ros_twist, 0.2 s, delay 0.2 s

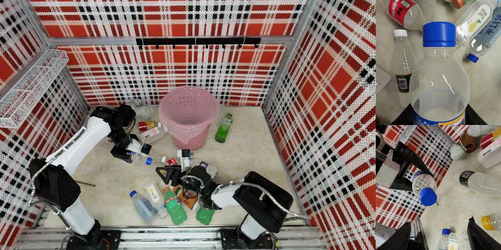R 235 32 155, 47 87 -11, 48 -36 -80, 72. L 287 168 178, -6 -14 -99, -95 30 2, 48. Camera -122 -72 878, 64 0 -77, -1 -100 0

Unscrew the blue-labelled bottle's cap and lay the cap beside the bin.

right_twist: {linear: {x: 0.003, y: -0.002, z: -0.002}, angular: {x: 0.01, y: 0.01, z: -0.04}}
right_gripper: {position: 0.072}
left_twist: {linear: {x: 0.000, y: 0.002, z: -0.002}, angular: {x: 0.02, y: -0.01, z: 0.02}}
left_gripper: {position: 0.006}
